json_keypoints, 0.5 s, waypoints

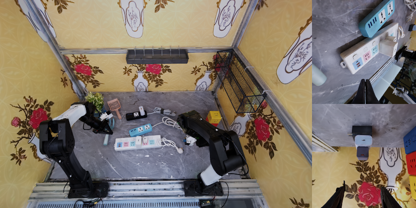R 213 -358 150, -4 -76 -65, 100 -5 -1, 55. L 289 221 119, -16 -65 -75, -16 -73 66, 0. Camera -134 -62 882, 65 0 -76, -1 -100 -1
{"right": {"points": [218.1, -267.1, 227.4, 175.3, -356.7, 150.2, 250.5, -360.2, 149.3]}, "left": {"points": [308.1, 298.1, 208.7, 287.7, 213.4, 125.6, 290.9, 228.0, 112.3]}}

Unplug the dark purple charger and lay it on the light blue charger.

{"done": true}
